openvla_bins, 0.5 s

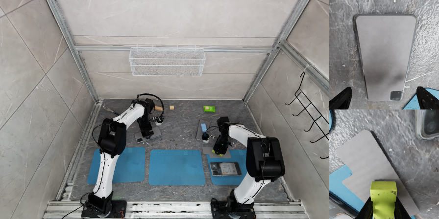R 320 247 939, 0 65 76, 52 -65 56, 29. L -121 140 997, -1 66 75, 38 70 -61, 92. Camera 891, 1 -66 -75

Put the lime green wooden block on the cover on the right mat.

128 127 129 129 128 128 64 128 128 128 128 128 128 254
